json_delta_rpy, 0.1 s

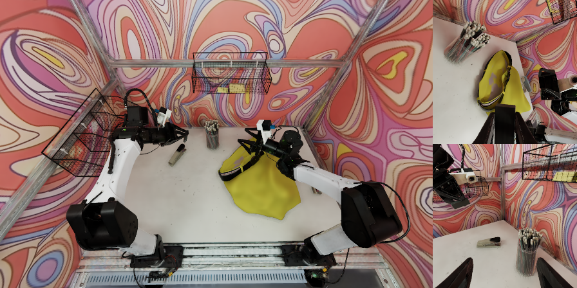R 406 -59 294, 51 86 3, 86 -51 -2, 71. L 399 199 314, 47 -76 -45, -23 -60 77, 22. Camera -55 64 795, 64 0 -77, -1 -100 0

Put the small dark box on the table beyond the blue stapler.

{"right": {"position": {"x": -5.0, "y": 13.1, "z": -0.1}, "rotation": {"roll": 0.6, "pitch": -0.6, "yaw": 2.0}}, "left": {"position": {"x": -1.9, "y": -9.5, "z": -1.6}, "rotation": {"roll": -1.7, "pitch": 1.5, "yaw": -1.2}, "grip": 0.00}}
